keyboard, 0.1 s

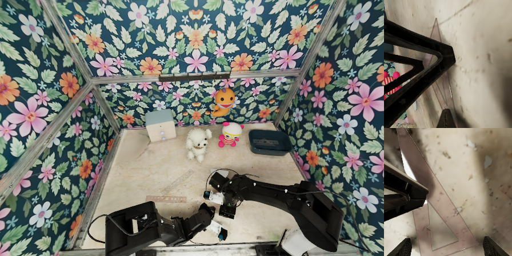R 144 811 236, 0 100 0, 29 0 96, 75. L 78 812 228, 61 55 57, -33 83 -45, 0. Camera 824, -2 73 69, 100 3 0

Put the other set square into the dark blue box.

R> w1 x40
